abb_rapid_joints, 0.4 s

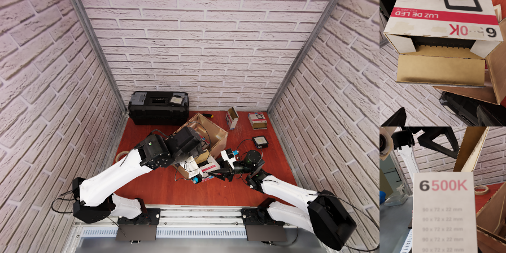R joints 33 63 20 43 -62 12, 154 -32 240, -7 100 0, 97 7 -22, 37. L joints -62 76 96 -73 -17 101, 190 55 335, 52 -37 -77, -23 81 -55, 77. Camera -128 71 893, 63 -1 -78, 0 -100 2
T_ROB_R: MoveAbsJ [33.5,63.0,19.6,43.0,-61.5,11.6], vmax, fine, tool0;
T_ROB_R: g_MoveTo 37.4;
T_ROB_L: MoveAbsJ [-61.6,76.2,95.8,-72.8,-16.7,100.7], vmax, fine, tool0;
T_ROB_L: g_MoveTo 77.0;

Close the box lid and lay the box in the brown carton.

T_ROB_R: g_MoveTo 35.2;
T_ROB_L: MoveAbsJ [-48.9,81.3,96.3,-70.1,0.1,114.2], vmax, fine, tool0;
T_ROB_L: g_MoveTo 77.6;
